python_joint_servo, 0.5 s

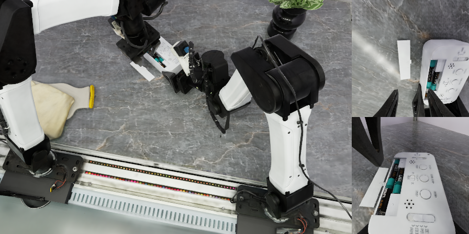R joints 36 125 43 59 -20 -8, 359 21 19, 51 78 -36, 84 -55 0, 75. L joints -30 111 86 -57 0 -84, 337 101 77, 9 -7 -99, 80 -59 11, 40. Camera -104 -73 710, 39 8 -92, 18 -98 -1
right.servo_j([0.623, 2.176, 0.759, 1.025, -0.354, -0.139])
right.gripper.move(0.075)
left.servo_j([-0.532, 1.940, 1.496, -0.999, 0.008, -1.474])
left.gripper.move(0.040)

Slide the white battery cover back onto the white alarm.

right.servo_j([0.631, 2.188, 0.760, 0.992, -0.335, -0.144])
right.gripper.move(0.034)
left.servo_j([-0.493, 1.924, 1.377, -0.911, -0.002, -1.442])
